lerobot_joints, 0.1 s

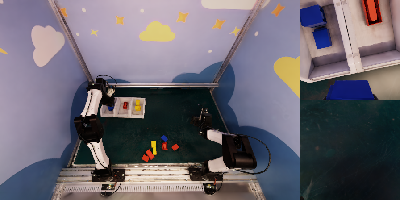R joints -2 86 29 20 10 8, 369 -350 63, 76 -20 -62, -27 -96 -1, 97. L joints 7 116 111 -71 5 22, 440 342 172, 26 -6 -96, -26 -96 -2, 42. Camera -113 48 908, 63 -1 -78, -1 -100 0
{"right_j1.pos": -2.4, "right_j2.pos": 86.2, "right_j3.pos": 29.2, "right_j4.pos": 19.8, "right_j5.pos": 9.6, "right_j6.pos": 8.3, "right_grip.pos": 100, "left_j1.pos": 7.5, "left_j2.pos": 115.7, "left_j3.pos": 111.4, "left_j4.pos": -70.7, "left_j5.pos": 5.1, "left_j6.pos": 21.8, "left_grip.pos": 43}

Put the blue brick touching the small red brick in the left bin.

{"right_j1.pos": -2.4, "right_j2.pos": 86.2, "right_j3.pos": 29.2, "right_j4.pos": 19.8, "right_j5.pos": 9.6, "right_j6.pos": 8.3, "right_grip.pos": 99, "left_j1.pos": 11.3, "left_j2.pos": 120.2, "left_j3.pos": 115.2, "left_j4.pos": -67.4, "left_j5.pos": 5.1, "left_j6.pos": 17.5, "left_grip.pos": 0}
